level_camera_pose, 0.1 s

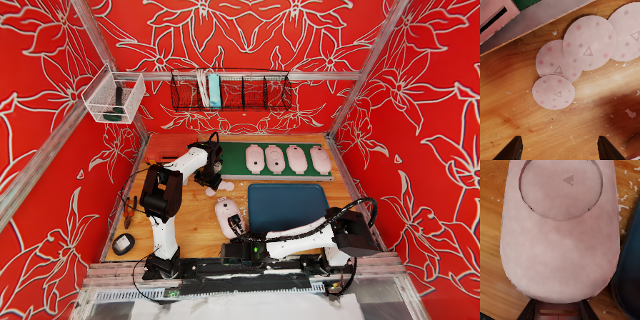R 12 798 242, -25 81 54, 91 0 42, 37. L -126 788 474, -1 100 -2, 91 0 -41, 65. Camera 856, 2 78 63, 100 -2 0
R503700311475581554591500542037 L468697369499600498591500459065

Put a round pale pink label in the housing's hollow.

R503700311475580554591501542024 L468701371500600498589500454065
